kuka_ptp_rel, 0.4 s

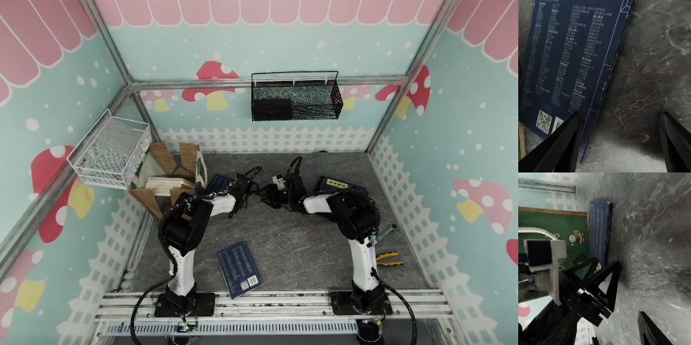R joints 28 123 67 26 -39 66, 410 39 71, 28 87 -40, -6 -40 -91, 54. L joints -28 114 66 -11 -27 -13, 433 165 24, 60 20 -77, -2 -96 -26, 68. Camera -129 47 890, 64 0 -77, -1 -100 0

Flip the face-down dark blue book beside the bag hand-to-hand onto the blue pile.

L: PTP_REL {A1 -0.21, A2 0.04, A3 0.06, A4 -0.09, A5 -0.16, A6 -0.27}
L: GRIP(68.2)
